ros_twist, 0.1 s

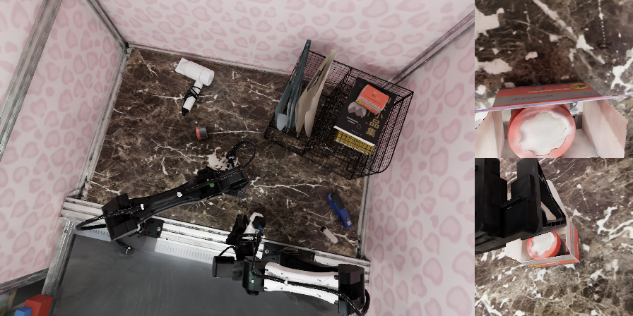R 111 -95 153, 77 22 -60, -5 -91 -41, 21. L 229 -31 87, 15 -21 -97, -6 -98 20, 96. Camera 159 -73 1068, 17 4 -98, 20 -98 0

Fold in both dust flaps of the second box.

right_twist: {linear: {x: 0.000, y: 0.000, z: 0.000}, angular: {x: 0.00, y: 0.00, z: 0.00}}
right_gripper: {position: 0.020}
left_twist: {linear: {x: -0.002, y: -0.021, z: -0.001}, angular: {x: -0.08, y: -0.04, z: -0.02}}
left_gripper: {position: 0.096}
